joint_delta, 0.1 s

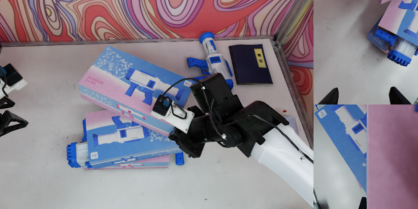R joints 33 81 70 -50 -20 -26, 261 -73 202, 20 54 -82, 90 -43 -6, 2. L joints 14 86 89 -80 28 62, 305 301 252, 32 -40 -86, -77 -64 1, 65. Camera 20 -17 795, 49 -3 -87, -3 -100 2

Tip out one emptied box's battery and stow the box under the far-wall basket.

R411519535473433444498 L500500500500500500501
